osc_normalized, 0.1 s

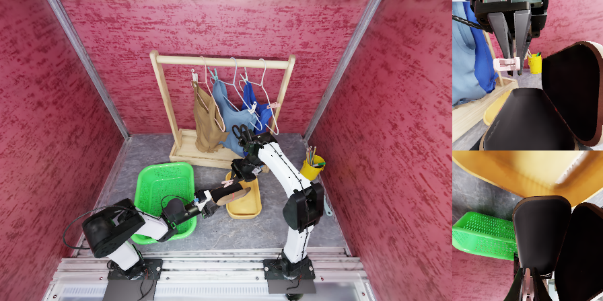R 287 -79 210, -18 49 -85, -88 -47 -8, 12. L 238 -16 166, 48 -88 3, -87 -47 -15, 61. Camera -120 -26 899, 64 -3 -77, 0 -100 3

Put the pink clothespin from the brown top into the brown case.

[0.000, 0.000, 0.000, 0.001, 0.003, 0.004, 0.89, 0.000, 0.000, 0.000, 0.000, 0.000, 0.000, -0.04]
